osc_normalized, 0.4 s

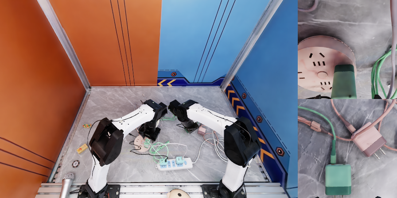R 328 -197 90, 20 -46 -87, -91 -42 2, 54. L 247 62 86, -18 7 -98, -46 -89 2, 54. Camera -56 58 793, 65 0 -76, 0 -100 0

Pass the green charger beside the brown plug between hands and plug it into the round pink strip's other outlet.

[-0.001, 0.019, -0.018, 0.002, 0.000, 0.007, -0.14, 0.173, 0.096, 0.428, -0.377, -0.055, -0.099, -0.16]
